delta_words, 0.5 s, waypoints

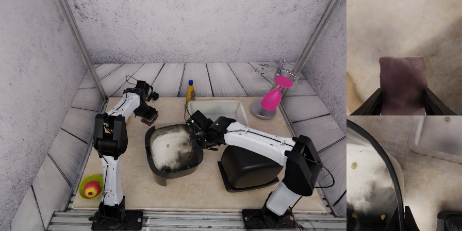R 90 723 455, -16 91 38, 97 7 25, 3. L -155 774 658, 13 95 28, 86 4 -51, 52. Camera 880, -2 76 65, 100 3 0

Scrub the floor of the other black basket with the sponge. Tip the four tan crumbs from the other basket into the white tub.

R left 13 up 86 away 32 tipaway 12 ccw 6 tipleft 6 close 3 L left 9 down 60 away 20 tipaway 1 cw 1 tipright 2 close 40
